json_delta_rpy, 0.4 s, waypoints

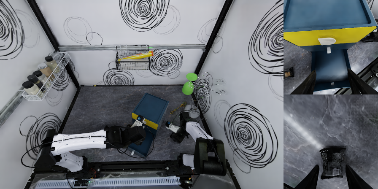R 189 -310 26, 9 9 -99, 74 -67 1, 55. L 160 -35 196, 59 -37 -72, -53 -85 0, 67. Camera -158 -36 884, 67 -3 -74, -3 -100 1

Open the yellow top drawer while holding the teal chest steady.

{"right": {"position": {"x": -9.7, "y": 2.9, "z": 5.4}, "rotation": {"roll": 0.8, "pitch": 2.4, "yaw": -0.5}}, "left": {"position": {"x": 10.1, "y": -0.9, "z": 6.0}, "rotation": {"roll": -1.2, "pitch": -3.2, "yaw": 3.2}, "grip": 0.74}}
